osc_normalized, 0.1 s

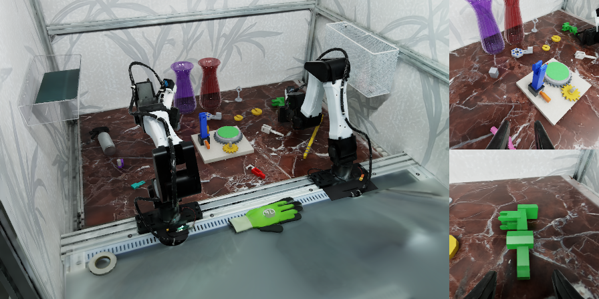R 435 -310 31, 91 -20 -35, -21 -98 1, 55. L 248 219 219, 70 -54 -47, -61 -79 0, 25. Camera -805 397 861, 76 -26 -60, -32 -95 0

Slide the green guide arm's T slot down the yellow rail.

[-0.003, -0.001, 0.002, -0.003, -0.001, -0.008, -0.18, 0.000, 0.000, 0.000, 0.000, 0.000, 0.000, 0.44]
